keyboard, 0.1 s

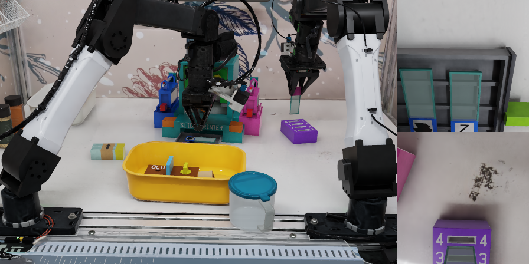R 257 347 1157, -5 96 27, 98 0 21, 26. L 4 392 1033, 0 100 1, -20 1 -98, 36. Camera 467, 0 37 93, 100 0 0

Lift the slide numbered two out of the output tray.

R> f3 x7 L> x1
